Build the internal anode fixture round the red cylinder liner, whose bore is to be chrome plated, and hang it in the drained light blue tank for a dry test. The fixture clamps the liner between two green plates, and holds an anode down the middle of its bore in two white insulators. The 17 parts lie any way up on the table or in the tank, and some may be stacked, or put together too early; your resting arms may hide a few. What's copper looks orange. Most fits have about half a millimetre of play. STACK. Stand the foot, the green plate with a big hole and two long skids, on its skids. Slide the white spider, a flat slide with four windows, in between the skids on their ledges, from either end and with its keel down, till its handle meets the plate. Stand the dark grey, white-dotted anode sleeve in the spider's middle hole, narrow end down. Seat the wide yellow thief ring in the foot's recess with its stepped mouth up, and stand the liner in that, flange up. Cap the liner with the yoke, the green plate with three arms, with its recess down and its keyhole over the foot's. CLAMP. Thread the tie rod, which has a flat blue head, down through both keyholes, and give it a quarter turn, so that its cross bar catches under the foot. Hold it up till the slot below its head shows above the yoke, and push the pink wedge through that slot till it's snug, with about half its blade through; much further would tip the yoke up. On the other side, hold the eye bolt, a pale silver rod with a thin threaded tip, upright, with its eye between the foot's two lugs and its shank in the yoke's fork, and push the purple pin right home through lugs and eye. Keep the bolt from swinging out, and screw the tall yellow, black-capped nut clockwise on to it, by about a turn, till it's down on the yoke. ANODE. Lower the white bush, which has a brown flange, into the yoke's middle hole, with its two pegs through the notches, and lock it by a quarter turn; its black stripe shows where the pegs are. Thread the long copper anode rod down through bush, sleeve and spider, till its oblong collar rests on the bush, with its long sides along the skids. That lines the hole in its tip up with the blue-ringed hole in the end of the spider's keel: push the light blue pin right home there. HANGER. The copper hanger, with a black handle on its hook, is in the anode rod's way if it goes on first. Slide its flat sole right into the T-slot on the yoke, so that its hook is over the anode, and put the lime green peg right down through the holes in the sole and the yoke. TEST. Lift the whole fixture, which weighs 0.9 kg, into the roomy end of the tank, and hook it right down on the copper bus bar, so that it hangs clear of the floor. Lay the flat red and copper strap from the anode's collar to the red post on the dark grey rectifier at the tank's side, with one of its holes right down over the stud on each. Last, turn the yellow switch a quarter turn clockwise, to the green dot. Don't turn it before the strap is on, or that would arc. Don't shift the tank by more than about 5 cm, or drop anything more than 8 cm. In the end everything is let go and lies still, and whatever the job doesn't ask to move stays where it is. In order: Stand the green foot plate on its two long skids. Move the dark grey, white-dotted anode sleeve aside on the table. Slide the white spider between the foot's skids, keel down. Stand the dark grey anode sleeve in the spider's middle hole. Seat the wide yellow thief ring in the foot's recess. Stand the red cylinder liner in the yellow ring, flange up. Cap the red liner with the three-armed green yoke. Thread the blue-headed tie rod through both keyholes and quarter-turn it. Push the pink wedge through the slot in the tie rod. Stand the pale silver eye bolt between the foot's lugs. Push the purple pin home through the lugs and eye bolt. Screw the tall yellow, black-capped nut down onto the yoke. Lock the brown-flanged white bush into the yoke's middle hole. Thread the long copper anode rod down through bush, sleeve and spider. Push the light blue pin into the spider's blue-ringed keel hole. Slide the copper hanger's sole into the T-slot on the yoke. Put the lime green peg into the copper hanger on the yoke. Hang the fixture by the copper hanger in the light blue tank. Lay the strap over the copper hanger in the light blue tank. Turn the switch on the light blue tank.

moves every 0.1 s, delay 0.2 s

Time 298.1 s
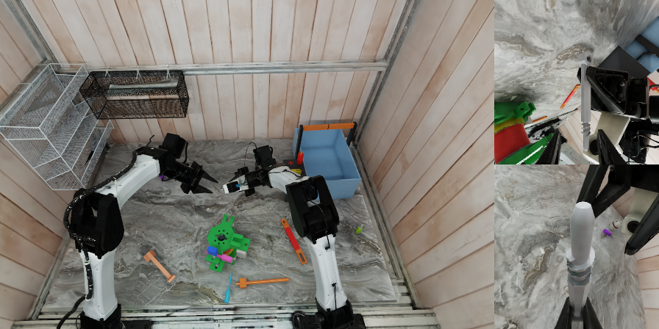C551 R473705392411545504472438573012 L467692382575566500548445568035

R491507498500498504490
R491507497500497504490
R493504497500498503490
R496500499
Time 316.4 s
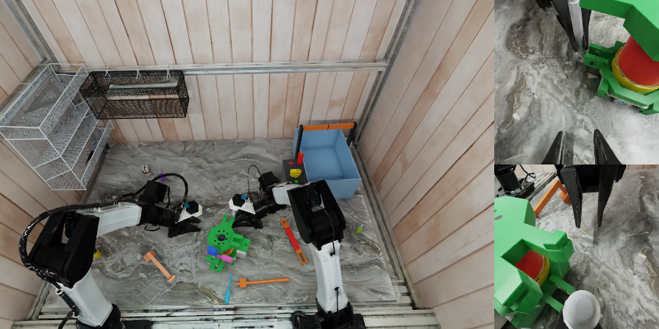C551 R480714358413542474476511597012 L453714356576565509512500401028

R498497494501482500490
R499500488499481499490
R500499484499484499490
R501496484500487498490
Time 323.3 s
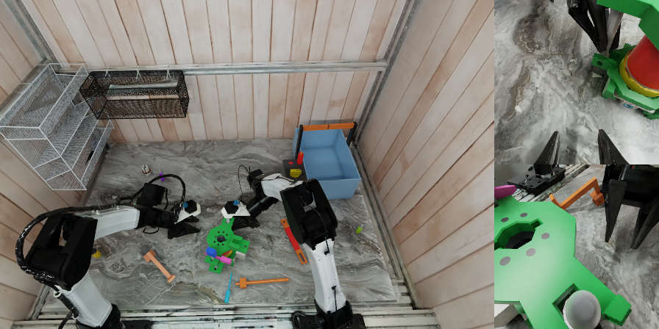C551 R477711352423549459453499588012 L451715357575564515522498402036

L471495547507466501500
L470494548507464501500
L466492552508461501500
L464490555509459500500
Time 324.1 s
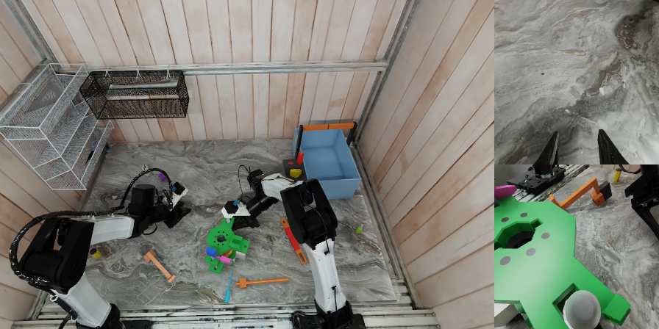C551 R477711352423549459453499588012 L438714377551563559575502433036

L451492562509448500500
L452486563511447499500
L452483559512449499500
L452486553511451500500
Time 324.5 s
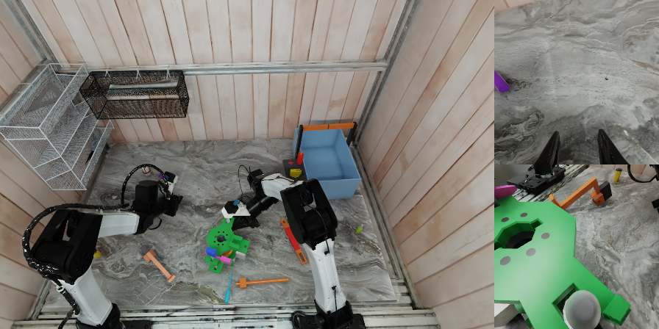C551 R477711352423549459453499588012 L426716391520563575596504471036

L455489544509455500500
L458494536507459501500
L461498528505463501500
L464502523504466502500
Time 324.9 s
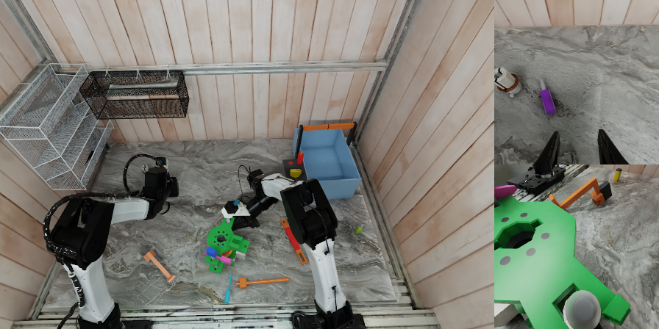C551 R477711352423549459453499588012 L417712407489556582599502512036

L468508518503470502500
L472512514502474503500
L478511507502481503500
L483508502501486504500
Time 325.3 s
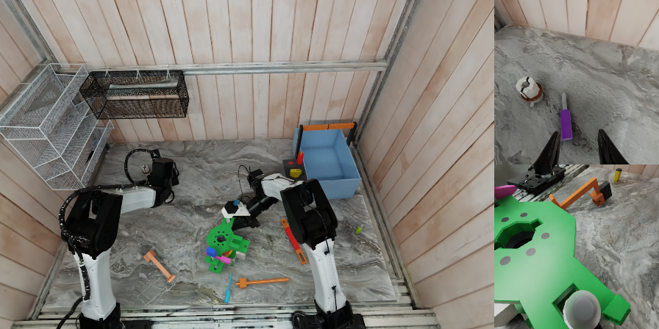C551 R477711352423549459453499588012 L410712415468554578593500538036

L486503501502490504500
L488500502502492504500
L490500503502493504500
L491500503502494504500
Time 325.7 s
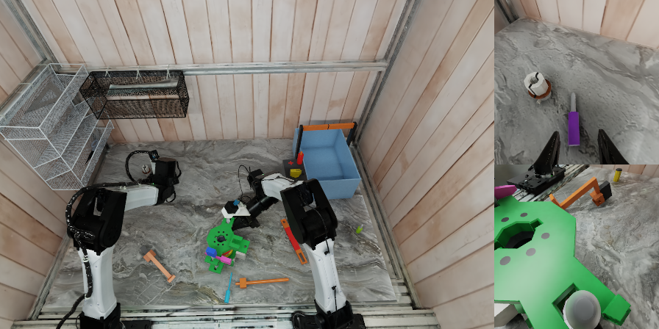C551 R477711352423549459453499588012 L407714415462555574589501546036

L492500503502494503500
L494500501501496503500
L496499501501497502500
L498498501
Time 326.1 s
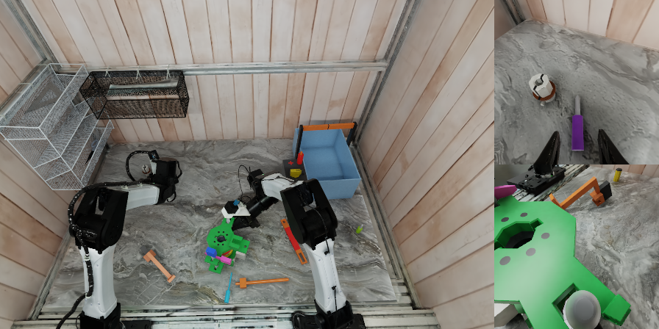C551 R478711352423549459453499588012 L405715416457553573587502549036

L500498501
hold
hold
hold
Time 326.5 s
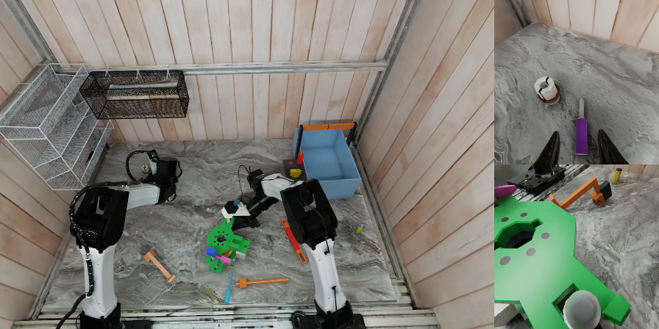C551 R478711352423549459453499588012 L404714416455552572586503551036

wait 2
L502508500499503498500
L503514500498504496500
L503520500498504496500
L503524500498504497500
L502522499499503498500
L501520499
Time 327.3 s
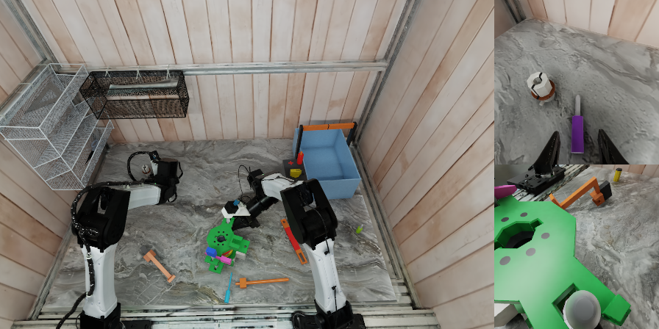C551 R478711352423549459453499588012 L406717416457553573587503549036

L500513498
L500508498
L499506497
L499506497
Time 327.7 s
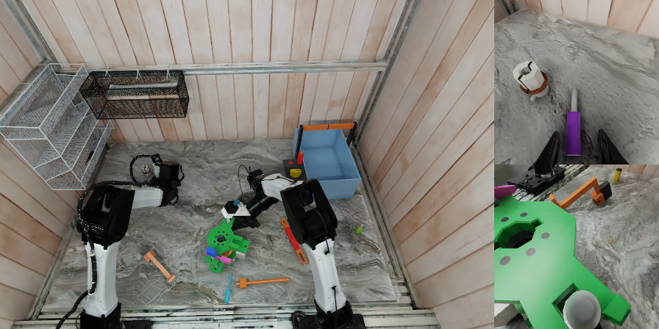C551 R478711352423549459453499588012 L406721417458554573587502549036

L499506496
L499507496
L499506496
L499502498
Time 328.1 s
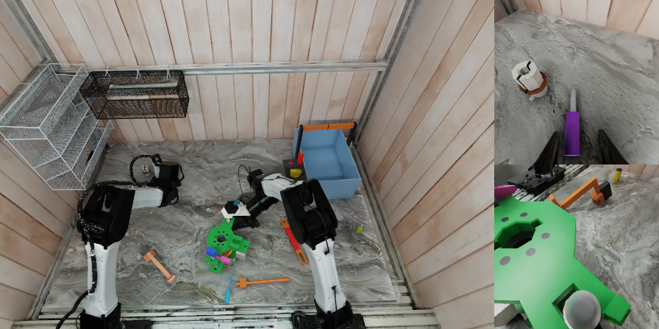C551 R478711352423549459453499588012 L406722417459554573588501548036

hold
L498499500
L499499500
hold
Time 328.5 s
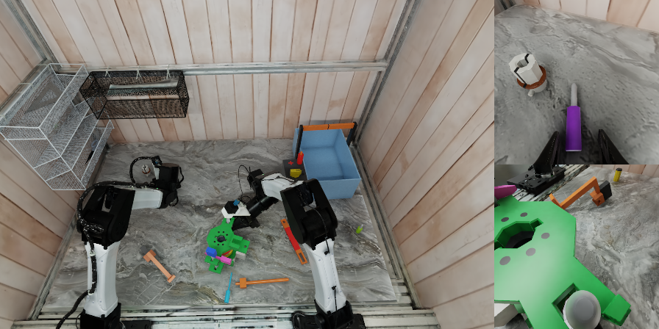C551 R478711352423549459453499588012 L406723416460555573588501547036

hold
L500498500500500500463
L500499500500500500463
L500499500500500500485
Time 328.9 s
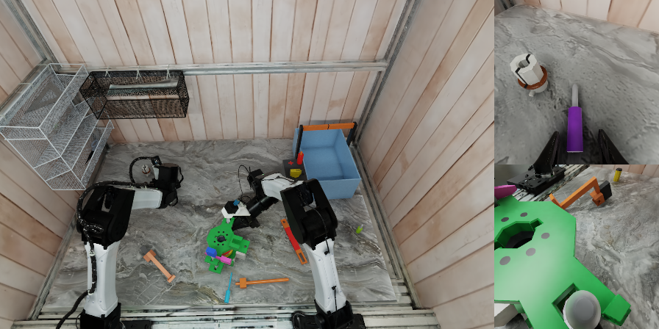C551 R478711352423549459453499588012 L406723416460555573588501548026

L500499500500500500488
L500499500500500500488
L500499500500500500488
hold
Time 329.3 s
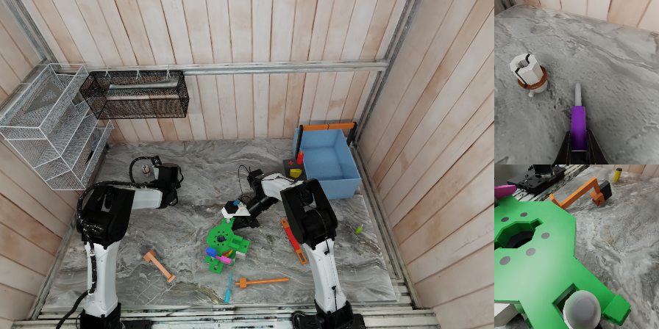C551 R478711352423549459453499588012 L406723416460555573588501547013

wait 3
L500492500
L500485500
L501479499
L502472499
L504459498
L508449498
L512438494
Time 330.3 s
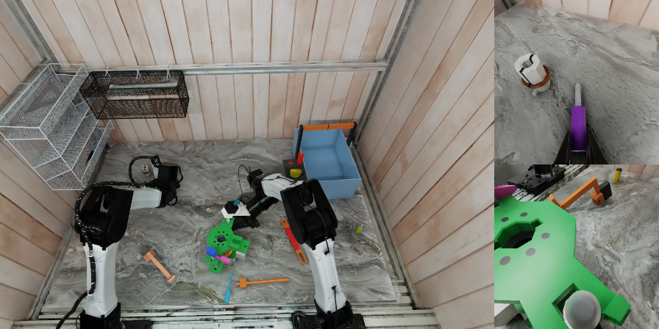C551 R478711352423549459453499588012 L406722415460556572588502547013

L514431491
L516429487
L514430483501499500490
L512439480498501501490
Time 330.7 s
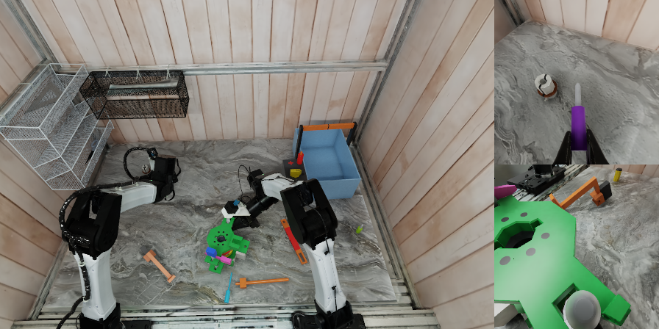C551 R478711352423549459453499588012 L408707413461556573589502546013

L511448477494503503490
L514460475489507505490
L518468474486511506490
L523477473481516507490
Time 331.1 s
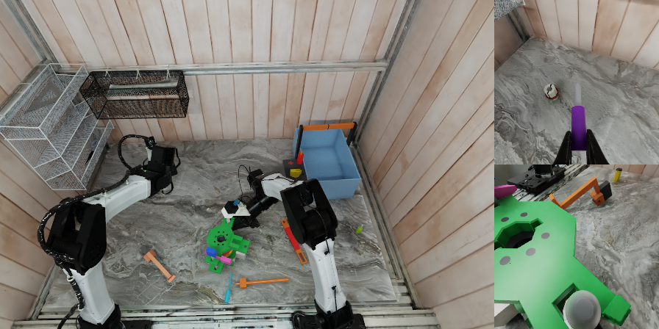C551 R478711352423549459453499588012 L413690408463557573590503543013

L526484471478521508490
L529490468474526508490
L531496464471530508490
L533498458468534507490
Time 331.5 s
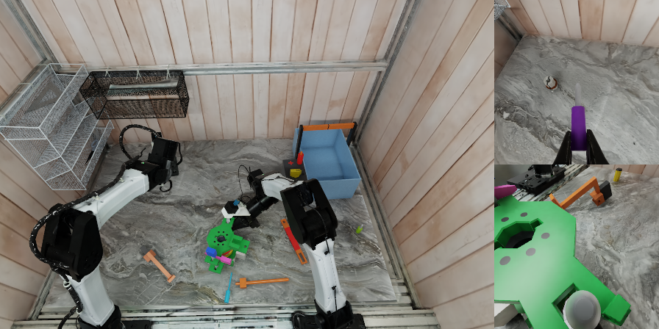C551 R478711352423549459453499588012 L419685402469567567595515528013

L535500453466538507490
L535502444464540505490
L534505438462542504490
L531506432461542502490
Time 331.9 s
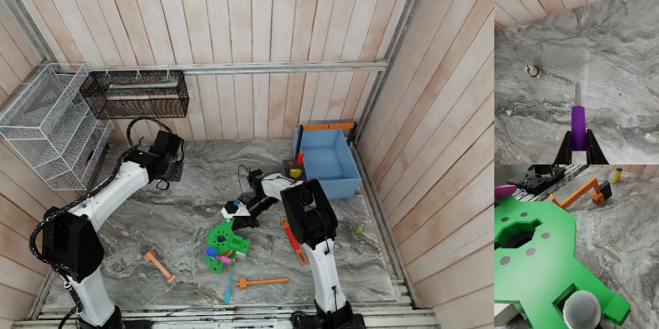C551 R478711352423549459453499588012 L429683392485583554597524491013

L529506428460543501490
L526506428462544497490
L523504430463544494490
L520506442467545487490
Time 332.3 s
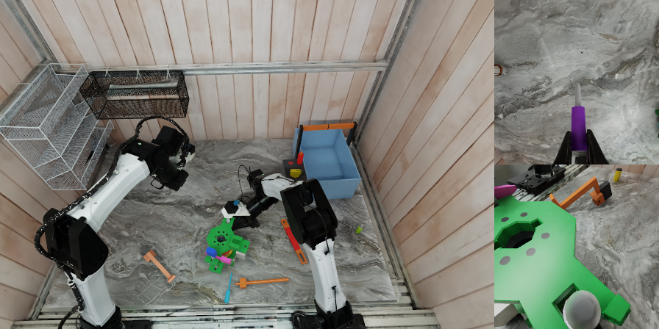C551 R478711352423549459453499588012 L438681377500596529584516447013

L519508454470545482490
L517514471477544475490
L513516485483542469490
L512516497491540463490
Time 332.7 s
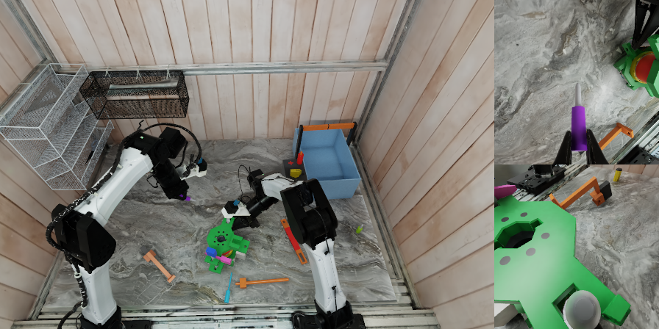C551 R478711352423549459453499588012 L444683365517599499553490416013

L513512505498538459490
L513508510505535455490
L513504514510532453490
L515512512513526451490
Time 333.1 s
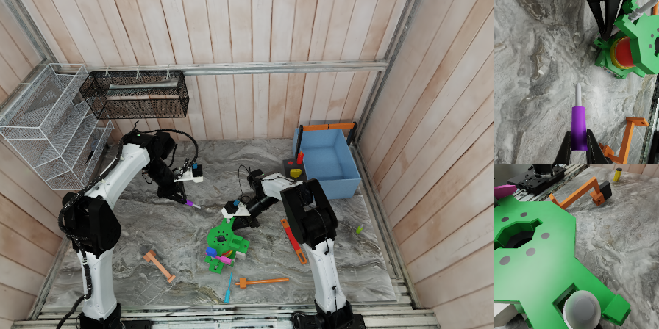C551 R478711352423549459453499588012 L443691367542589481515472405013

L518521510513521450490
L526534491503513461490
L532544477494508471490
L531537470489503482490
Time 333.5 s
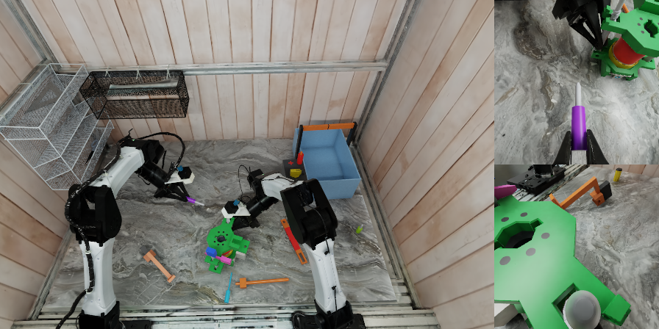C551 R478711352423549459453499588012 L443699373569569477481486403013

L529526473488501487490
L524515478489499491490
L520511480488498493490
L518510480487497494490
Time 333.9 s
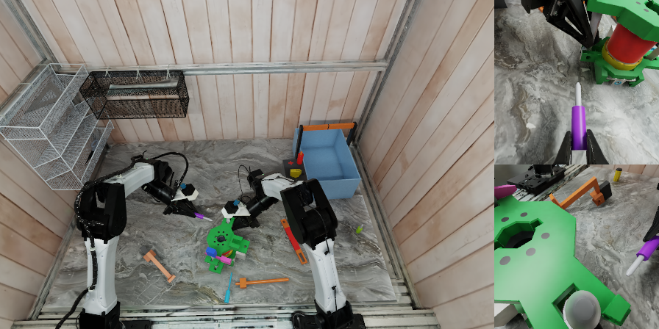C551 R478711352423549459453499588012 L450713365576558469473485405013

L517507480486497495490
L519503482487497496490
L521499484488497496490
L517496487489497496490
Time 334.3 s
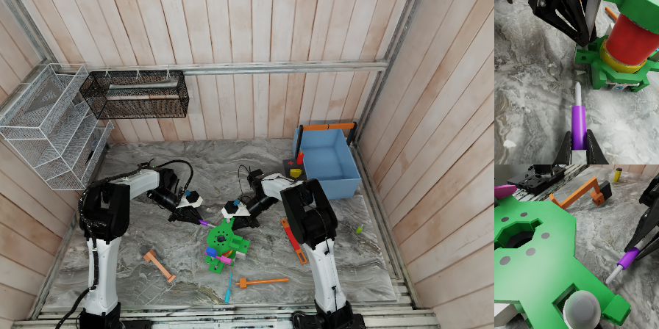C551 R478711352423549459453499588012 L453718361577555467473482405013

L513493490490497495490
L508490492491497495490
L507490491490497495490
L506490491490497496490
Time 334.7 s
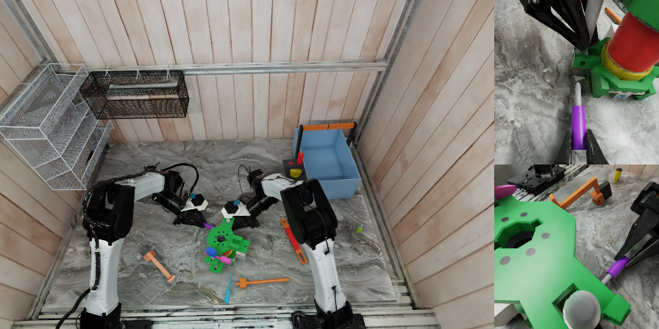C551 R478711352423549459453499588012 L457720360576555466472481406013

L506490490490497496490
L505491491491498497490
L503493492493499498490
L502495495495499498490
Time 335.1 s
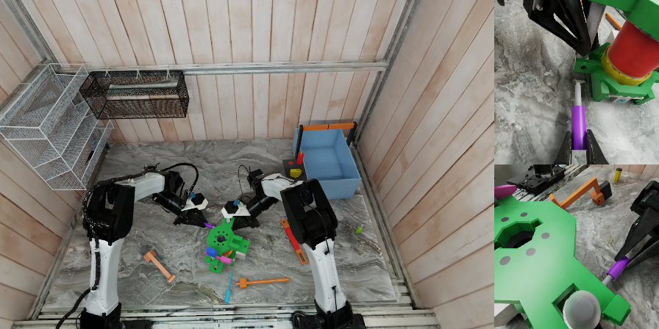C551 R478711352423549459453499588012 L458719359578552466474479406013

L501498497
L500500499
hold
hold
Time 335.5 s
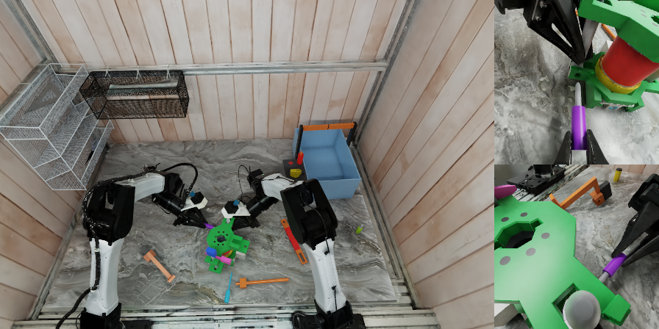C551 R478711352423549459453499588012 L458717358580549465474474407013

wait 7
R500500499 L501503500499500496490
R500501498501501498490 L502504500497500491490
R500501498 L503503500497500491490
R500501498 L503500501498500493490
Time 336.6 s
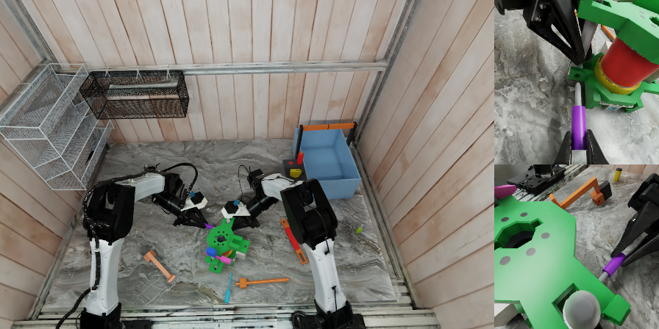C551 R478711352423549459453499588012 L458717357580547464474473407013

R499500498 L501494504501499495490
R499500498 L501491506502499496490
R499500497 L500492506502499497490
R499500498 L500493506
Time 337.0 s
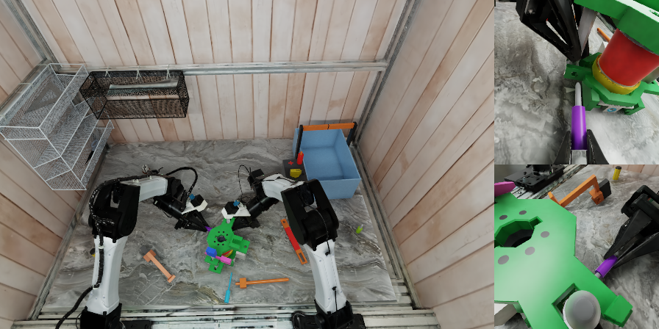C551 R478711352423550460453498588012 L459720356582542462472471408013

L500495505
L500497503
hold
hold
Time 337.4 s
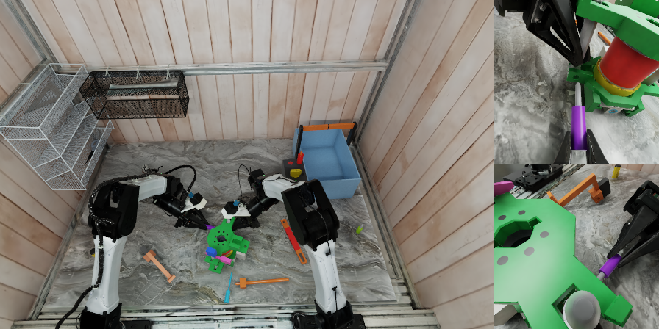C551 R478711352423551461454499589012 L459718357584541463472473408013

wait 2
L502499500
L504499500
L504499500
L505499499
L505499499
L505500500
L505499499
